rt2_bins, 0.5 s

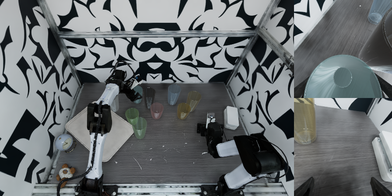R 361 -319 49, 86 -25 -45, -17 -96 22, 90. L 580 126 89, 35 -62 -70, -87 -49 0, 90. Camera -118 66 894, 63 -1 -78, 0 -100 0

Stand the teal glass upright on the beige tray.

0 128 128 128 128 128 128 0 129 128 128 128 128 128 9
